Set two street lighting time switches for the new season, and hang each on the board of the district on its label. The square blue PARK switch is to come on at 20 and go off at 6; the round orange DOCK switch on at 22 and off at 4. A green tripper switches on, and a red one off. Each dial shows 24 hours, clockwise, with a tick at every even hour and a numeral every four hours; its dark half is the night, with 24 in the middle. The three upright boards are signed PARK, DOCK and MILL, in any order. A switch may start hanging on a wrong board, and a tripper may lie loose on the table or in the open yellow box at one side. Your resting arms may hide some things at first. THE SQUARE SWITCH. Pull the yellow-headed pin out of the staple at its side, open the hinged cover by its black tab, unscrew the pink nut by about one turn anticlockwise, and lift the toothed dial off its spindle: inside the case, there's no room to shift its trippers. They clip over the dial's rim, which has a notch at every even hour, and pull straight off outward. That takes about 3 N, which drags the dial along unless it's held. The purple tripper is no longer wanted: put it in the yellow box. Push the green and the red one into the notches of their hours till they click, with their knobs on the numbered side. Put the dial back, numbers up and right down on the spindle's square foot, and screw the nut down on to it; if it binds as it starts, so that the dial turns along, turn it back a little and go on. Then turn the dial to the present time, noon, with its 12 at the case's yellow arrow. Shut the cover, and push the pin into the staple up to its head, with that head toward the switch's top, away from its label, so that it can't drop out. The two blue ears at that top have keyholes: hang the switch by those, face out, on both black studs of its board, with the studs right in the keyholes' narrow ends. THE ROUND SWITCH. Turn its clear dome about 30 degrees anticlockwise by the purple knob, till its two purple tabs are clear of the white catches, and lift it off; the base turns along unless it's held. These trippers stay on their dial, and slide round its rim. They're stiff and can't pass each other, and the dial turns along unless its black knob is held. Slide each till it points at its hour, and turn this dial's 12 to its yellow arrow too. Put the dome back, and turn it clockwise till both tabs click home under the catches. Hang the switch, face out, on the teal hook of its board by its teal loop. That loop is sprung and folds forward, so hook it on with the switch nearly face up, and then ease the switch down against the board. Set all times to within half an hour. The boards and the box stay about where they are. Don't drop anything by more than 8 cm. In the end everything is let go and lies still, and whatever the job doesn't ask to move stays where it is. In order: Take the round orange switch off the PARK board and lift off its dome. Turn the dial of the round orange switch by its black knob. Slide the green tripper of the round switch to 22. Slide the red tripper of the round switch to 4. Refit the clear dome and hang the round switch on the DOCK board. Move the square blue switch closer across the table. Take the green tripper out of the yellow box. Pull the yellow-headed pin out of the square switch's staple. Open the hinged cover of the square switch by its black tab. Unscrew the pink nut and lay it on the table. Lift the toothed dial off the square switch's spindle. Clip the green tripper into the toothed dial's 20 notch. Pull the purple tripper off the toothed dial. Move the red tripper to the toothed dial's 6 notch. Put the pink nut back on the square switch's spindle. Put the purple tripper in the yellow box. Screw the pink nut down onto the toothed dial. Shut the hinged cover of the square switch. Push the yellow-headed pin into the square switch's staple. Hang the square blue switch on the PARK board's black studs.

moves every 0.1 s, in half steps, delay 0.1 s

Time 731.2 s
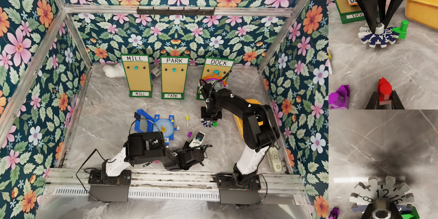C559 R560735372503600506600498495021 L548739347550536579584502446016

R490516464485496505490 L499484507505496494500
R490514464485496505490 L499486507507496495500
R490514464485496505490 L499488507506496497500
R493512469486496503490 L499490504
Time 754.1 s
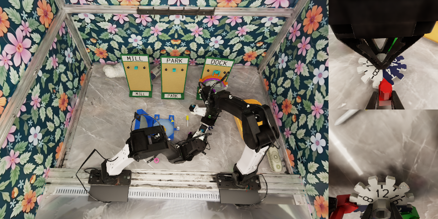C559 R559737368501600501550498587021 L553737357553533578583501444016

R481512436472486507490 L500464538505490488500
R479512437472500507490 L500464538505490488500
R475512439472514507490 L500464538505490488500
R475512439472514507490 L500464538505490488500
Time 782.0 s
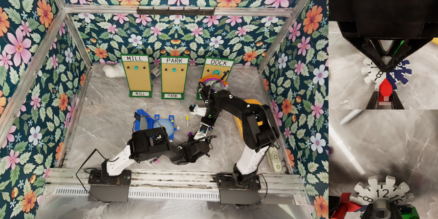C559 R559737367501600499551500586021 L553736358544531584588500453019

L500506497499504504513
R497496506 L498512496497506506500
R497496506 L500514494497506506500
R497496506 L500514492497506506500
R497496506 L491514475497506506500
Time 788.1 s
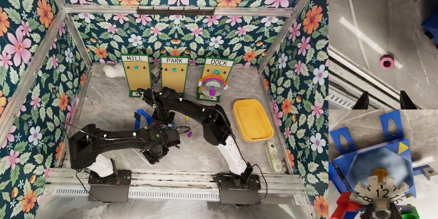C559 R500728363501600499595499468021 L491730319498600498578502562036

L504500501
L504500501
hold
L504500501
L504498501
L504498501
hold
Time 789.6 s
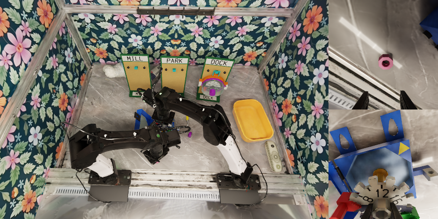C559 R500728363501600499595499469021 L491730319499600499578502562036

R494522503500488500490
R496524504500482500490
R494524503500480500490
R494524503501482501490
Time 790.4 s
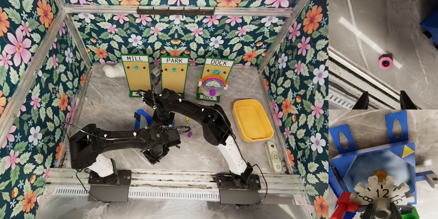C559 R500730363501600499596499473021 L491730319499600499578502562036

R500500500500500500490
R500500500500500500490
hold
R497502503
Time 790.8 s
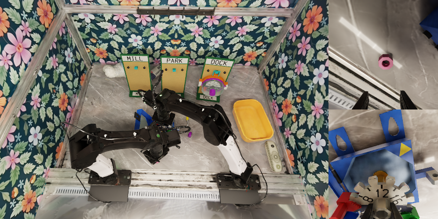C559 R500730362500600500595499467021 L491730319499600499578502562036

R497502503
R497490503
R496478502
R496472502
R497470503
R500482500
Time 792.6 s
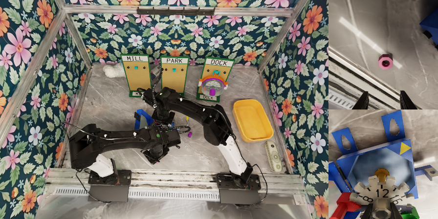C559 R499728363500600500595500467021 L491730319499600499578502562036

R500508500500494500490
R500512500500490500490
R499514501500488500490
R496512502500490500490
R496510502501494501490
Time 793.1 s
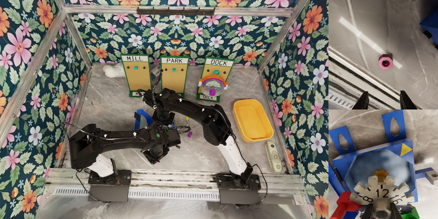C559 R499730363500600499596499471021 L491730319499600499578502562036

R499512501500488500490
R499514501500480500490
R499512501500482500490
R500516500500486500490
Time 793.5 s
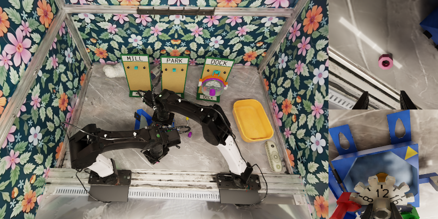C559 R499732363500600499597499476021 L491730319499600499578502562036

R500516500501506501490
R500516500501526501490
R500514500500530500490
R499510501501528501490
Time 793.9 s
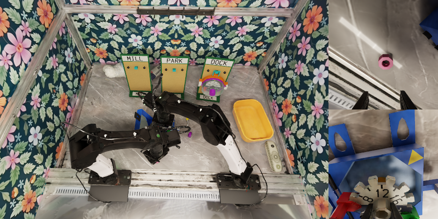C559 R499736363501600500597499474021 L491730319499600499578502562036

R497512500501510501490
R497516500500492500490
R499510501500488500490
R499512501500490500490
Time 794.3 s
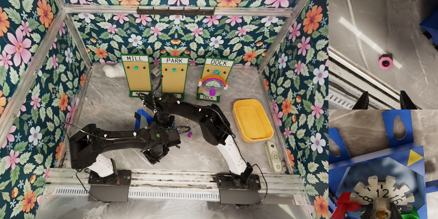C559 R499738363501600500595499469021 L491730319499600499578502562036

R499514501501494501490
R499514501
R499514501
R499514501
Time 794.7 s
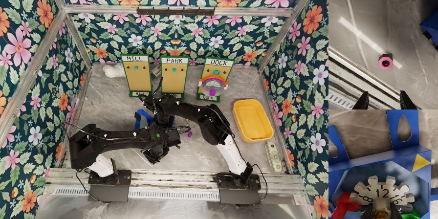C559 R499740363500600500596499472021 L491730319499600499578502562036

R499514501
R499510501
R497510500
R499510501
R499510501
R499510501
R497510500
R499510501
R499510501
R499510501500498500514 L499522504
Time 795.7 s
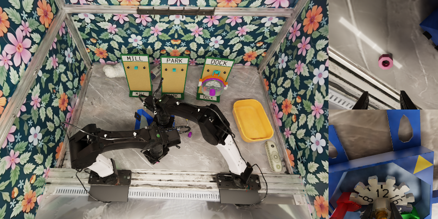C559 R499741363500600500596500472021 L491730319499600499578502562036

R500510500500498500514 L497544509
R500484500499498501511 L495562512
R499454499 L489570512
R499430499 L496560510
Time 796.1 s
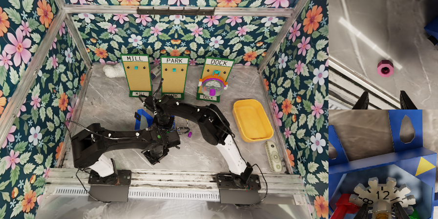C559 R499741363500600500596500473033 L491736320498600498578503563036

R497408497 L500548508
R501400496 L503542506
R510398490 L500538506
R540428480501502496500 L497530503
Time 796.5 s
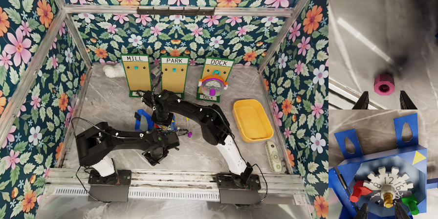C559 R498732364499600501596501473033 L491743320499600498578502563036

R571458470503506494500 L497518503
R578476469505506494500 L494512503
R570472480513508501500 L492510500
R562470495520510508500 L489510500
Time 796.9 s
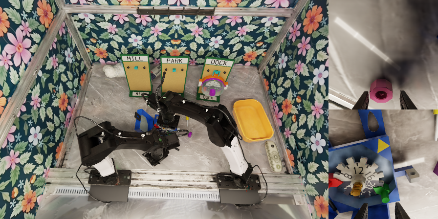C559 R508731358507600498596493473033 L492745321500600499578501563036

R557472498520510508500 L487510499
R557474498521510506500 L490508499
R551478501523510508500 L493504499
R554480498520510508500
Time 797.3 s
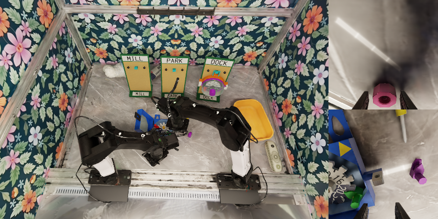C559 R520732355508600503595493469033 L491746321499600499578502563036

R533474506517508508500
R522472509516508509500
R517476508514506508500
R526478502512506505500
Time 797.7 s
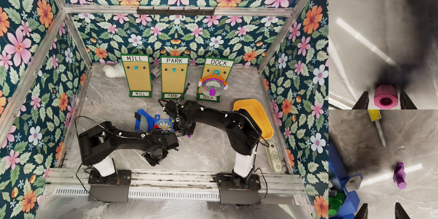C559 R527733353508599508594495467033 L490746321499600498578502562036

R524476503512508505500
R517474505513506507500
R516474504512506505500
R513474504512506505500
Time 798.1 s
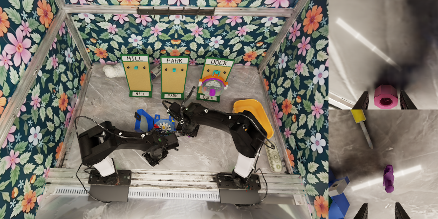C559 R531734352509599510594495465033 L490746321499600498578502562036

R514474505510506507500
R516474504510506507500
R512474505509506505500
R502472507509504505500
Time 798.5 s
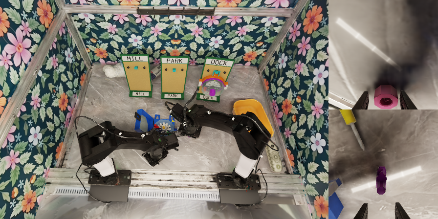C559 R534734351509599512593495464033 L490746321499600498578502562036

R499474507509504505500
R499474507506504505500
R499474504506504505500
R499474504506504505500
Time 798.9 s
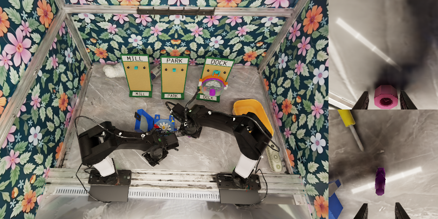C559 R534734352509599513593496464033 L490746321499600498578502562036

R499476504506502505500
R500482503
R501492501
hold
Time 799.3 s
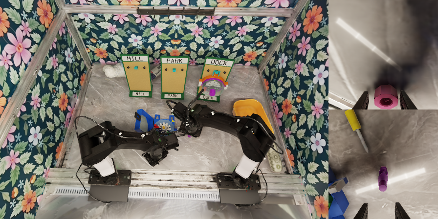C559 R534731352506599516593500463033 L490746321499600498578502562036

hold
hold
hold
hold
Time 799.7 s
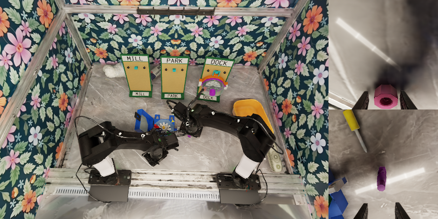C559 R534731352507599515593499463033 L490746321499600499578502562036

R499518504499504499500 L500500500500500500483
R499538507499506499500 L500500500500500500483
R500550508499508499500 L500500500500500500491
R500560508499506499500 L500500500500500500495
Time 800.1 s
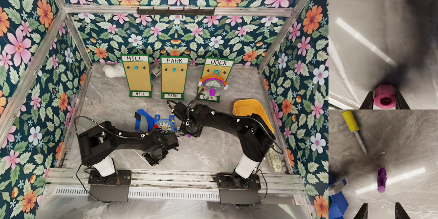C559 R534732353507599515592500461033 L490746321499600499578502562025

R503560506 L500500500500500500495
R502556507 L500500500500500500495
R499542504 L500500500500500500505
R499532501
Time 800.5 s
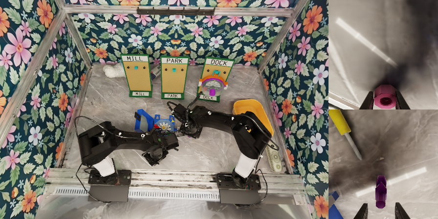C559 R535738354508599515591499459033 L490746321499600499578502562025

R499522501
R501520499
R503520497
R504520496
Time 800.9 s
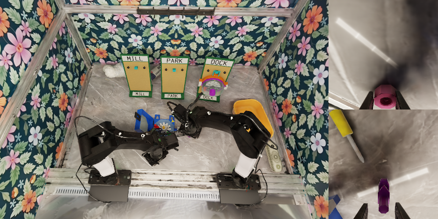C559 R534739355507599516591500459033 L490746321499600499578502562025

R504518496
R503512497
R501506499500498500474
R500500500500500500474
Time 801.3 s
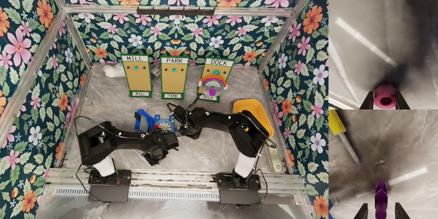C559 R535742354508599514591499459027 L490746321499600499578502562025

R500500500500500500486
hold
hold
hold
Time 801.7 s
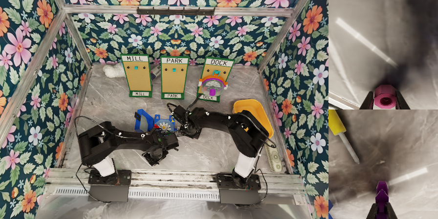C559 R535742354508599515591499459011 L490746321499600499578502562025

R500500500500500500504
hold
R523460502500496500500 L500458500
R545422504500492500500 L500416500
R577396508500486500500 L505380510
R594384511501482501500 L508366518
R595410506500478500500 L499408537497502506500
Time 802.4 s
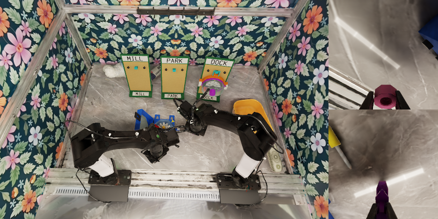C559 R543733356508599515591499460011 L492733322503600500578498563025

R589438501497474500500 L492452553496504510500
R582458497494472500500 L493484567495508512500
R552476491494476500500 L499498545495510509500
R551478490494476503500 L510498551497512503500
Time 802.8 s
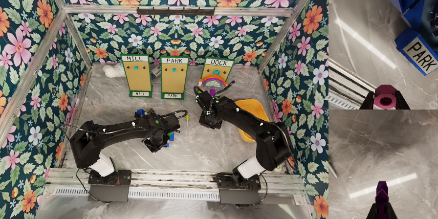C559 R559724359508598517593498465011 L492724331501600499576500565025

R553478492496476504500 L516498559499512501500
R571472497497476506500 L521500580500510500500
R549474497499480504500 L521502560500510500500
R544478497500476506500 L521502557500512500500
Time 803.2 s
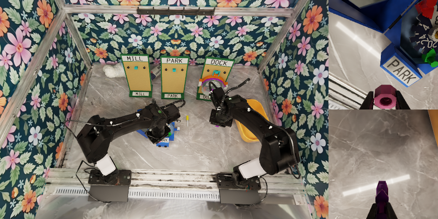C559 R570721360508598516595497470011 L493724341499600499578502563025

R549480497497474506500 L522500564500512500500
R567478502499474507500 L526502584501510499500
R547478500502480507500 L518504563501508499500
R540480501502474507500 L516510553500510500500
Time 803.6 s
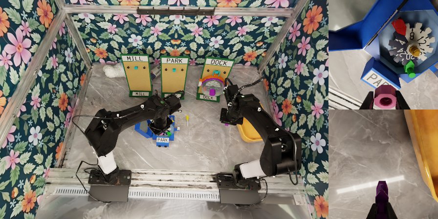C559 R582720361508599514597496475011 L496724351499600499579501561025

R544480505503472508500 L519512553500510500500
R564478510503474508500 L524516568500510500500
R544478511505478507500 L518516552500508500500
R539478517507474507500 L511522529500506500500
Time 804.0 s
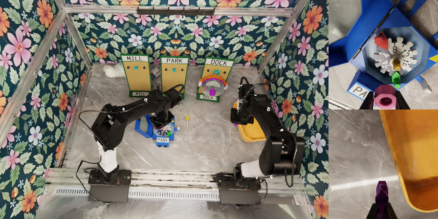C559 R594719360507599512598495481011 L497726359499600499580501559025

R545482520507472507500 L509528511
R563484523506474508500 L510536510
R545486522507478507500 L509536508
R541486524507474507500 L509530508
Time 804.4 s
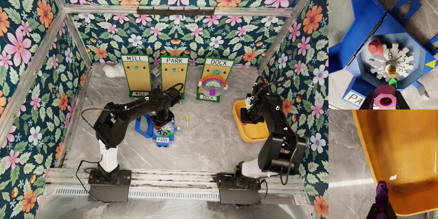C559 R605718361506599512599496488011 L498728361499600498581502558025

R545484525509474508500 L510520510
R565484530509474508500 L509516508
R546484524507480507500 L507516507
R531508523507478507500 L507516507
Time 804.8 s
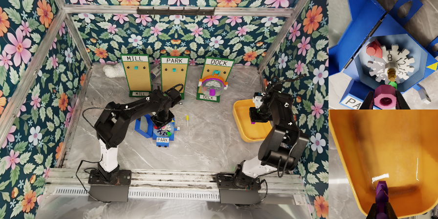C559 R616718362504599512600497494011 L498729361499600499581501558025

R523530522509478508500 L506514505
R516554523510482507500 L504508504
R508570518510488507500 L503502503
R492550520510490507500
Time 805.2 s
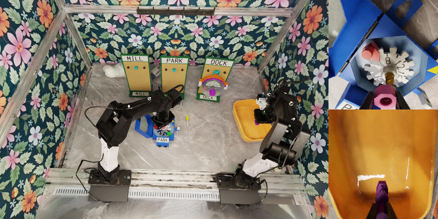C559 R621725362502599511600497501011 L498731362499600498582502557025

R491540524512492505500
R493534529516494504500
R490538523512494505500
R489536520510496507500
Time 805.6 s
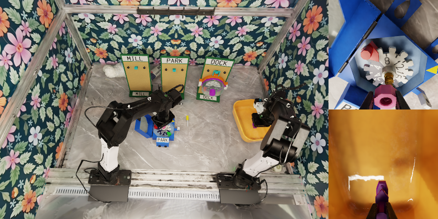C559 R622733362502599511600497502011 L499731362499600499582501557025

R490528523512496505500
R490520523512496505500
R488512519510496507500
R488510519510496507500
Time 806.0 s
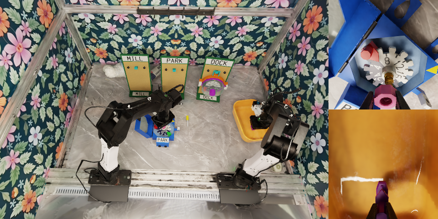C559 R622738362503599512600497503011 L499731362499600499582501557025

R486512515509496508500
R485516513507496507500
R486518515507496507500
R486514515507496507500
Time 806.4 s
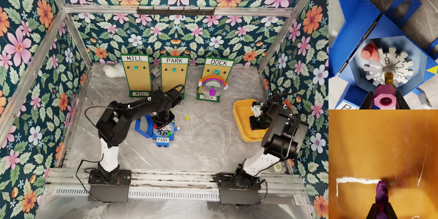C559 R622740363503599513600497503011 L499731362499600499582501557025

R486506515507496507500
R485504513507496507500
R486504512506496508500
R485504510506496508500
R485504510506496508500
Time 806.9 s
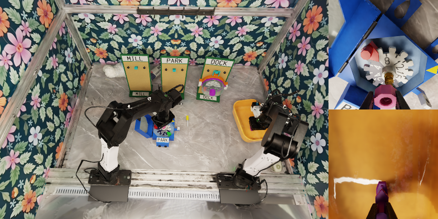C559 R622741363503599513600497503011 L499731362499600499582501557025

R486504509505496507500
R486502506503498506500
R489502503
R492502500
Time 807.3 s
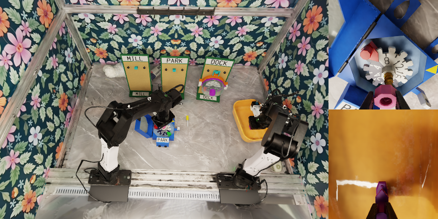C559 R621741365501599516600498504011 L499731362499600499582501557025

R493502499
R494502497
R497500497
R498500496
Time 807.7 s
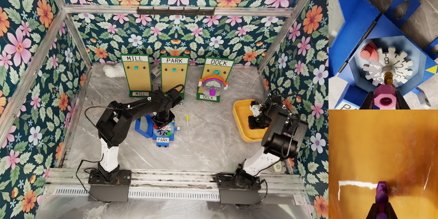C559 R621741365500599517600499504011 L499731362499600499582501557025

R498500496
R498500496
R498500496
R498500496
R498500496
R498502496
R498500496
R498500496
R498500496
hold
R498500496
R500500497
R500500497499500501523 L501506501
R500500497499498501523 L503512506
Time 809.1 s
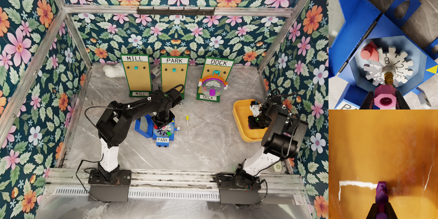C559 R620742365500599516600499504015 L499731362499600499582501557025

R503470500500500500515 L503516506
R509436508506500497500 L505518507
R512430514508500497500 L506514508
R515406522514500494500 L505512507
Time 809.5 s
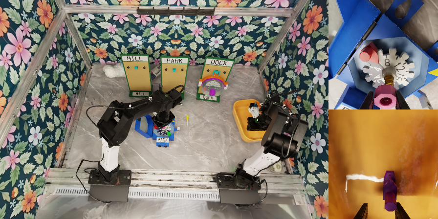C559 R618740361497599510600503504033 L499733362499600498582502557025

R515396519514500494500 L503512506
R515412516511500494500 L503512506
R503408511513494495500 L502512504
R492408503511488497500 L500512503
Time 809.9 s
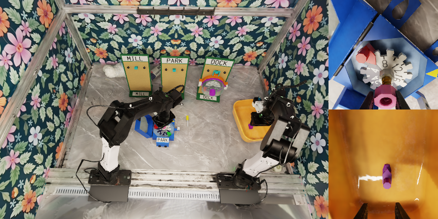C559 R619729363497599512600502504033 L499733363499600498582502557025

R490414505511488497500 L499510501
R466424507517476497500 L499510501
R444442505520464499500 L497508500
R452458505517468499500 L496508499
